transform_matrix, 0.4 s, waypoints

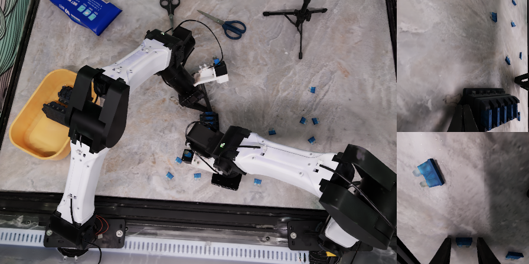R 153 -56 14, -1 -1 -100, 96 -27 -1, 29. L 333 -3 19, -40 -60 -69, -80 -13 58, 0. Camera -2 -5 845, 31 3 -95, 1 -100 -3
right matrix: 0.267 0.964 -0.011 0.153 0.963 -0.268 -0.015 -0.056 -0.017 -0.007 -1.000 0.014; gripper: 0.029
left matrix: 0.439 -0.803 -0.402 0.333 -0.792 -0.134 -0.596 -0.003 0.425 0.580 -0.695 0.019; gripper: 0.000

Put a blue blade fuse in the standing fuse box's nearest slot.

right matrix: 0.268 0.963 -0.011 0.153 0.963 -0.268 -0.014 -0.055 -0.017 -0.007 -1.000 0.024; gripper: 0.048
left matrix: 0.425 -0.813 -0.397 0.335 -0.823 -0.166 -0.543 0.008 0.376 0.557 -0.740 -0.002
